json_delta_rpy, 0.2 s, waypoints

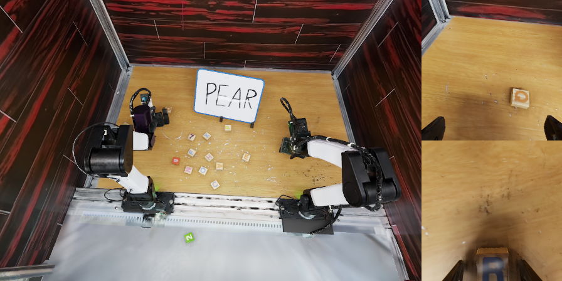R 262 -276 16, 39 -9 -92, -22 -98 0, 56. L 381 338 87, 88 12 -46, 15 -99 3, 94. Camera -173 49 889, 46 3 -89, 5 -100 0

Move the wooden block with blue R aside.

{"right": {"position": {"x": 1.4, "y": -0.8, "z": 1.4}, "rotation": {"roll": 0.0, "pitch": -0.3, "yaw": 0.4}, "grip": 0.14}}
